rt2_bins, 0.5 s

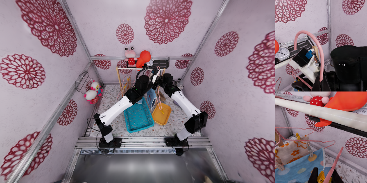R 471 -78 379, 80 55 -23, 57 -82 0, 20. L 347 -89 492, 75 -66 -3, -66 -74 -11, 4. Camera -112 56 891, 63 0 -77, 0 -100 0

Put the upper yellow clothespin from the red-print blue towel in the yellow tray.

0 123 125 135 171 118 171 209 128 128 128 128 128 128 255
